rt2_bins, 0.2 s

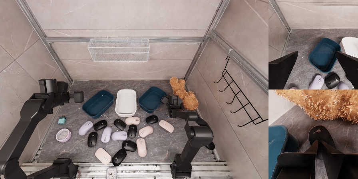R 444 -371 41, 71 -30 -64, -59 -75 -30, 6. L 356 305 283, 76 -1 -65, 0 -100 1, 86. Camera -48 -56 803, 65 -1 -76, -1 -100 0

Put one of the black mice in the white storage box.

0 121 129 128 128 128 128 235 128 128 128 128 128 128 0
